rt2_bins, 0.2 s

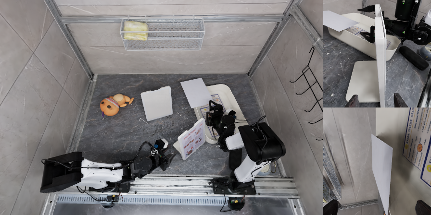R 396 -221 110, 95 24 -20, -20 -4 -98, 93. L 140 -1 150, 59 -78 -22, -74 -63 25, 43. Camera -104 28 932, 52 3 -85, 2 -100 -2

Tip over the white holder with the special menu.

0 128 128 128 128 128 128 0 128 129 128 129 127 128 135
